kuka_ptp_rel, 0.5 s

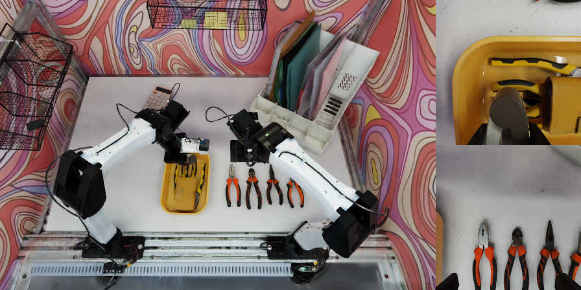R joints 39 82 77 -68 13 36, 261 -145 181, 36 -1 -93, 0 -100 1, 84. L joints -32 102 81 -61 16 59, 279 70 103, -4 -32 -95, -100 4 2, 34. Camera -110 -45 933, 47 0 -88, 0 -100 0

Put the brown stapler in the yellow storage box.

R: GRIP(84.6)
L: PTP_REL {A1 0.08, A2 0.94, A3 -3.45, A4 4.53, A5 -0.03, A6 0.07}
L: GRIP(0.0)
